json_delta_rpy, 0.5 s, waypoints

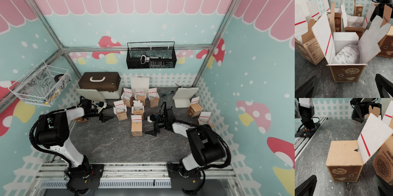R 252 -70 102, -2 95 -31, 100 2 -2, 92. L 372 204 101, 25 -92 -31, -96 -27 1, 93. Camera -55 -76 795, 63 0 -77, 0 -100 0

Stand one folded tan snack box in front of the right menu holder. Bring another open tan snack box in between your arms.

{"right": {"position": {"x": 0.4, "y": 48.0, "z": -40.4}, "rotation": {"roll": -0.6, "pitch": -1.5, "yaw": -0.7}, "grip": 1.00}, "left": {"position": {"x": 11.6, "y": -47.7, "z": -44.9}, "rotation": {"roll": 0.9, "pitch": 0.6, "yaw": 0.9}, "grip": 0.99}}
